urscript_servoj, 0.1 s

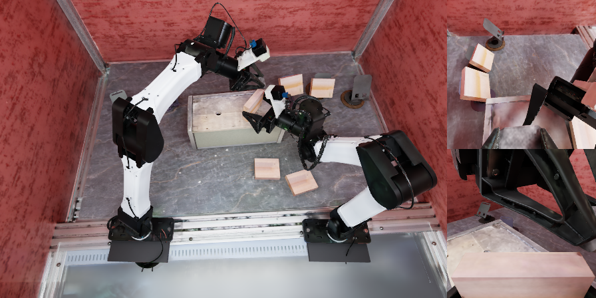R joints 25 92 34 54 -30 -1, 353 -49 196, 58 81 -8, 81 -58 0, 86. L joints -29 120 116 -45 48 40, 394 -60 261, 2 -87 -50, -100 -2 0, 35. Camera -138 35 845, 46 2 -89, 1 -100 -1
servoj([0.4443, 1.6003, 0.5920, 0.9396, -0.5206, -0.0128]) # right
rq_move(26) # right
servoj([-0.5040, 2.0860, 2.0318, -0.7888, 0.8390, 0.6988]) # left
rq_move(160) # left

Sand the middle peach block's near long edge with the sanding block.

servoj([0.4443, 1.6003, 0.5920, 0.9406, -0.5206, -0.0128]) # right
rq_move(133) # right
servoj([-0.4996, 2.0869, 2.0332, -0.8015, 0.8426, 0.7097]) # left
rq_move(172) # left
